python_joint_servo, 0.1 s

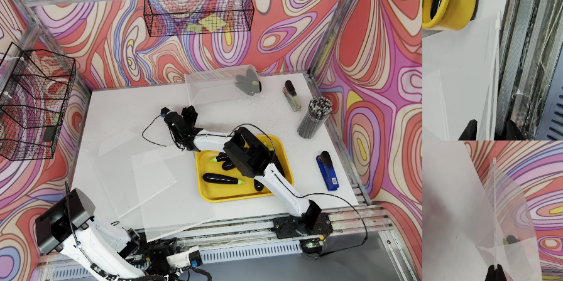R joints 48 147 109 12 59 -51, 518 56 77, 94 -23 -23, 15 -32 94, 2. L joints -140 78 43 -76 -40 -63, -28 139 90, 62 -30 -72, -78 -20 -59, 24. Camera -114 14 865, 50 -3 -86, -10 -99 -3
right.servo_j([0.840, 2.573, 1.899, 0.214, 1.029, -0.889])
right.gripper.move(0.002)
left.servo_j([-2.443, 1.360, 0.752, -1.329, -0.694, -1.093])
left.gripper.move(0.024)

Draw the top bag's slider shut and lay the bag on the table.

right.servo_j([0.852, 2.590, 1.902, 0.233, 1.041, -0.881])
right.gripper.move(0.000)
left.servo_j([-2.453, 1.373, 0.724, -1.372, -0.711, -1.104])
left.gripper.move(0.025)
